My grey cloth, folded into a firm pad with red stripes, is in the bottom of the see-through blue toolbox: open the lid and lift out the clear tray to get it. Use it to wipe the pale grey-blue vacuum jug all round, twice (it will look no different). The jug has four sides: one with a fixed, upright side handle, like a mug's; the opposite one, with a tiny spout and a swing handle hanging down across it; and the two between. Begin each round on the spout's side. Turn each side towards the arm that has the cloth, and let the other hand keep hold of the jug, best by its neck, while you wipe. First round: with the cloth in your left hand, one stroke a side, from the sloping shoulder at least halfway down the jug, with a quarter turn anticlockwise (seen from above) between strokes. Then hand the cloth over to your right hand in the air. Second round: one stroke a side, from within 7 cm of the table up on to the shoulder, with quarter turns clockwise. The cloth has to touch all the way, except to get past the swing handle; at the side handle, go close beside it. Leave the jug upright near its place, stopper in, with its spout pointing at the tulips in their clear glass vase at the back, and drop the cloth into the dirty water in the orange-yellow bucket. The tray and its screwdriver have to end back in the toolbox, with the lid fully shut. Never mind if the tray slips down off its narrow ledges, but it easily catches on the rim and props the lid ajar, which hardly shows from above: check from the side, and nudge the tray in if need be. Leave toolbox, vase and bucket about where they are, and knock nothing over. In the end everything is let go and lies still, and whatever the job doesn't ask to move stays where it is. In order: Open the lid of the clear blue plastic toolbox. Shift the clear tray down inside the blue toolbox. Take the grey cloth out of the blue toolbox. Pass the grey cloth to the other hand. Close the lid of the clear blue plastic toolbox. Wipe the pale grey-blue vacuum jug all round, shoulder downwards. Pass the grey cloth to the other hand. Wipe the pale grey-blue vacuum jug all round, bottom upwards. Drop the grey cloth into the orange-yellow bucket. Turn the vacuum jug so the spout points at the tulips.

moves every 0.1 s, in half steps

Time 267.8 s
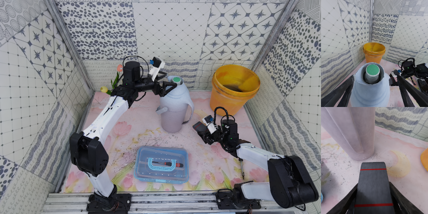C551 R557701368451557566580499560053 L510624389589514543545490411086

L470430515531420495500
L466432515529420494500
L461430515528418495500
L457430514528418495500
L455430513526418494500
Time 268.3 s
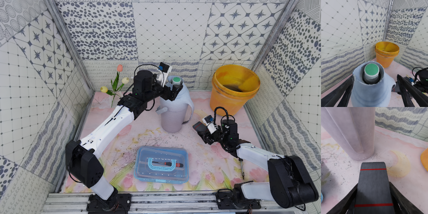C551 R557701368451557566580499560053 L514626387569519570572495431086

L453434510525418493500
L451434509526418492500
L449436508524420491500
L450440510521420491500
L454442512519422490500
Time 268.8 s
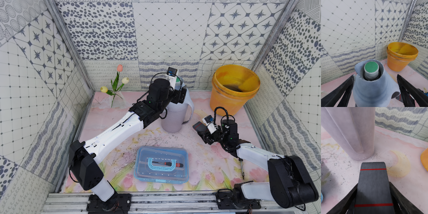C551 R557701368451557566580499560053 L516626385540519589591501459086

L462448517519424490500
L468456516517426491500
L468460516514432492500
L467458513512438491500
L463456511513446489500
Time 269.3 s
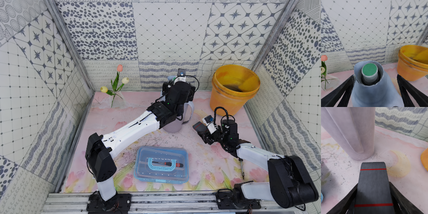C551 R557701368451557566580499560053 L520627387513519597599504486086

L459456506513456489500
L462458506513460489500
L468458507512462491500
L475460507512460491500
L478466506512462491500
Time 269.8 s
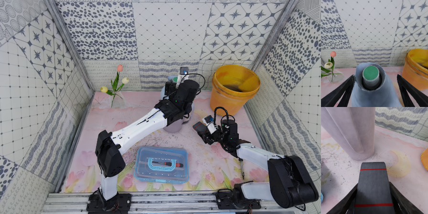C551 R558701368451558565580499560053 L520627389498518598600503501086

L474468501511468493500
L469464498511474493500
L468464495511478493500
L470462496513480494500
L473462498513482494500
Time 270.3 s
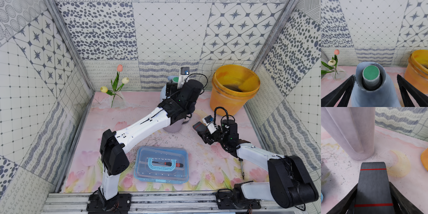C551 R558701368451558565580499560053 L520628390493519598600504507086

L474460497514482492500
L479462497514484492500
L482466499511488493500
L487474499508492493500
L491482499506496497500
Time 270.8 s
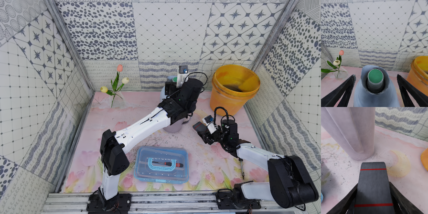C551 R558701368451558565580499560053 L518624390487514598599500514086

L494490499
L497496498
hold
L498504499
L499506497
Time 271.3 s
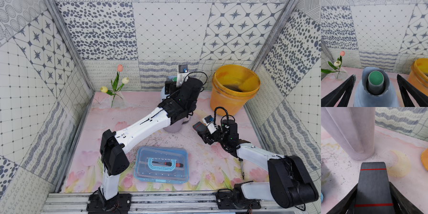C551 R558701368451558565580499560053 L517623390486513598599499514086

L499504497
hold
L497494498
L497494498
L497494498
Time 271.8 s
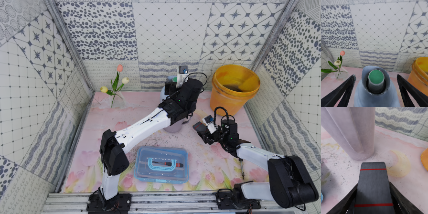C551 R558701368451558565580499560053 L517624390486513598599500514086

L498494499
hold
hold
hold
hold
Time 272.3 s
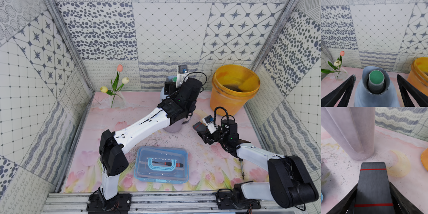C551 R558701368451558565580499560053 L517623389487513598599500514086

hold
L500522500492498498500
L499544497485496498500
L500548507485496498500
L505546519489498498500
L507538532494500499500
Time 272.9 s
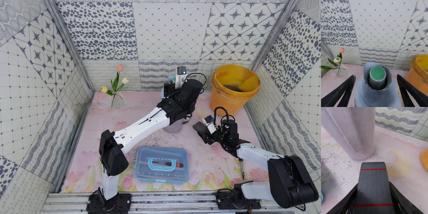C551 R558701368451558565580499560053 L516626389487518597599499514086

L506536541
L504536544
L509530540
L512524535
L510522531
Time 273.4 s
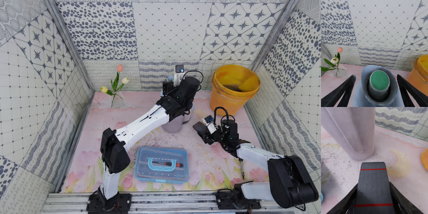C551 R558701368451558565580499560053 L515628394487519597599499514086

L510522531
L507520532499498502500
L507520532
L508520526
L511522520
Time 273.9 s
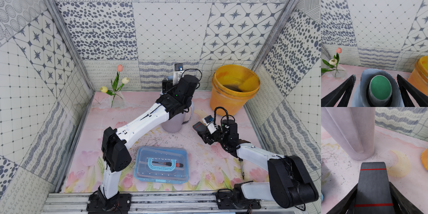C551 R558701368451558565580499560053 L515628396487519597599498514086

L511520518
L511520518
L511522518
L509522517
L508522514
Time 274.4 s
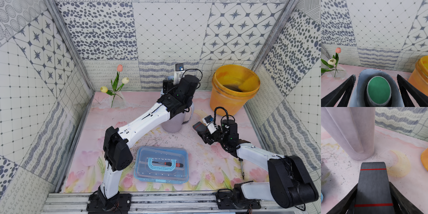C551 R558701368451558565580499560053 L516630398486520597599499514086

L504512509
hold
L497492501
L498492499
L498496499
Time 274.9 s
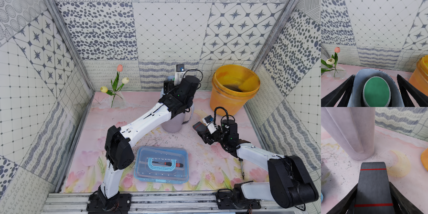C551 R558701368451558565580499560053 L516631399486520597599500514086

L498496499
L498496499
hold
hold
hold
hold
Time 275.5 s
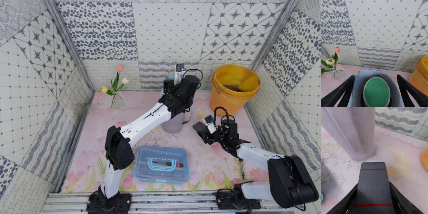C551 R558701368451558565580499560053 L516631399486520597599499514086

L498502499499498502477
L498502499499498502477
L498502499499498502486
L498502499499498502486
L500502500499500502486
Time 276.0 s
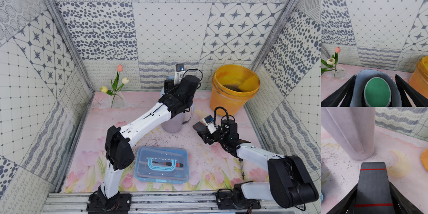C551 R558701368451558565580499560053 L516631399486520597599499515078

L512492500500512500490
L521482500502524501490
L527482497503542499490
L531480495504554500490
L529482487503562499490
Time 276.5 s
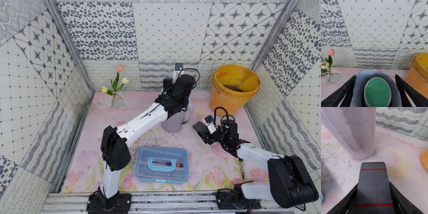C551 R558701368451558565580499560053 L517631400498520598600499503078

L534482481503564502490
L535484476503566502490
L534486473503566502490
L530486471503566502490
L530486469503566502490
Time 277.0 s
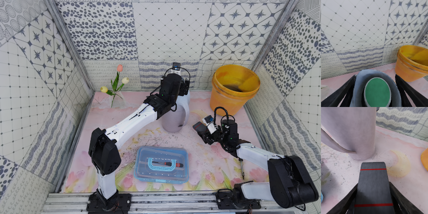C551 R558701368451558565580499560053 L519631399528521594596499471078

L528488468504566500490
L530488464504568500490
L529488462504568500490
L530490460504568500490
L531490455504568500490
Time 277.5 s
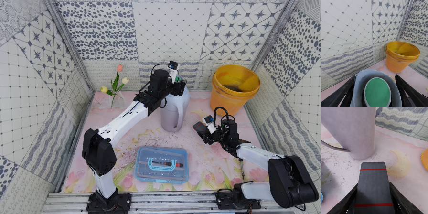C551 R558701368451558565580499560053 L520631399555522581583499444078

L530492453504568500490
L528492452504570500490
L525492452503568499490
L523494456503568499490
L520494461503566499490
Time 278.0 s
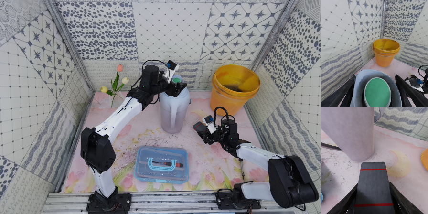C551 R558701368451558565580499560053 L521631396578522558560499420078

L519496463501566498490
L520498458501566498490
L521498456501564498490
L519498455500564496490
L517498459500562496490
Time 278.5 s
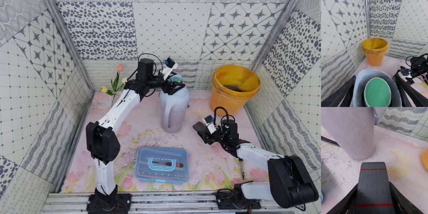C551 R558701368451558565580499560053 L522631396591523534535499406078

L512498463502560497490
L511500465502552497490
L510500467503546495490
L508500466503534495490
L507500467503526495490
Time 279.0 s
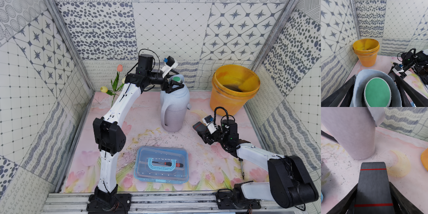C551 R558701368451558565580499560053 L523631396596522516516499401078

L504500472502520497490
L504500477502518497490
L503500479500516496490
L503502483500512496490
L503502488499508497490
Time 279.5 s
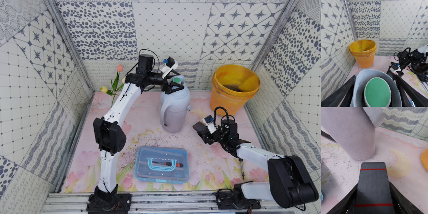C551 R558701368451558565580499560053 L523630394597521510510500400078

L502502492499506497490
L500502496
hold
hold
hold
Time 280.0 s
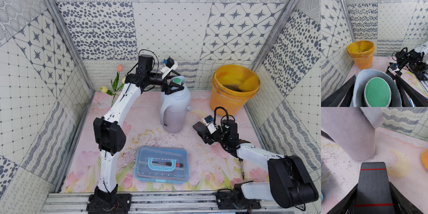C551 R558701368451558565580499560053 L523630393598519507507501400078

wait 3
L499504502
hold
hold
R475510483502484501490 L501508503
R451520469502470501490 L503512506
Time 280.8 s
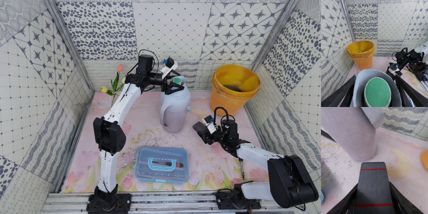C551 R556701368449557564578500562053 L523630393598519507507501400078

R449522468502468501490 L503512506
R435522472507468504490 L504514509
R428518481513470505490 L504514509
R416524488513478505490 L504514509
R416526497510488506490 L503514511
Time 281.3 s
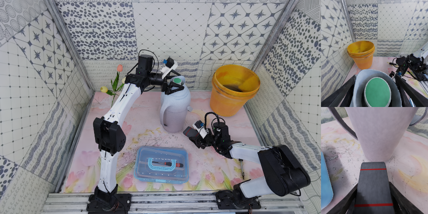C551 R542707363437556553564500576053 L523630393598518507507500400078

R430526513507496504490 L503514511
R448526525502502504490 L503514511
R470510531500506500490 L503514511
R477492531500506500490 L504512509
R488464516498504499490 L505512507
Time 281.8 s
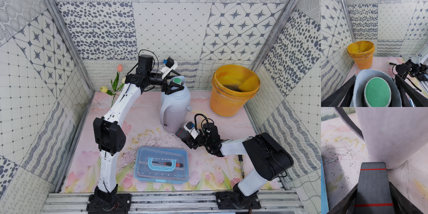C551 R533712365435557550562501578053 L523630393598519507507500400078

R497456501491504495490 L507512504
R502432492491502495490 L508512502
R505412487491502495490 L506512501
R507430488493502496490 L507512500
R509434484491502492490 L507512500
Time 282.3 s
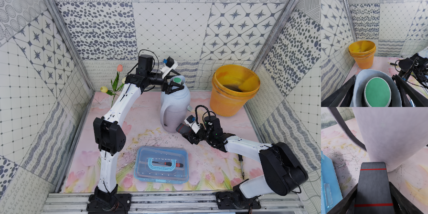C551 R533698365436559549562503578053 L523630394598519509509500400078

R513436482486502487490 L506512497
R513438482487502486490 L506510497
R514430480487502483490 L506510497
R514432476484500479490 L506510497
R516430477483500478490 L506510497
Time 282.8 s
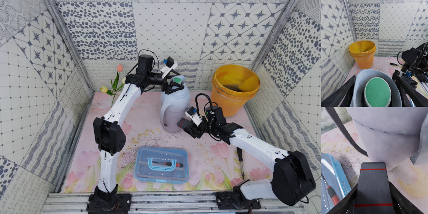C551 R534683364440566545563504577053 L523630394598519509509500400078

R516426477484500479490 L506510497
R516424477486500480490 L506510497
R516424477488500481490 L506510497
R511428481488500481490 L506510497
R509436484486500480490 L506510497
